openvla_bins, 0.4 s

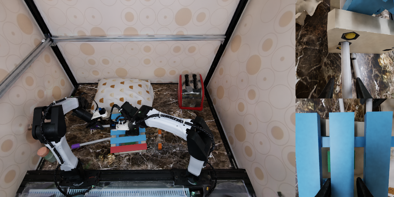R -110 181 783, -37 47 80, -10 -88 47, 41. L -288 174 875, 67 58 46, 6 58 -81, 34. Camera 866, 0 -64 -76

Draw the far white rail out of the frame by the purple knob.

126 129 129 133 132 127 110 128 129 127 136 121 128 82
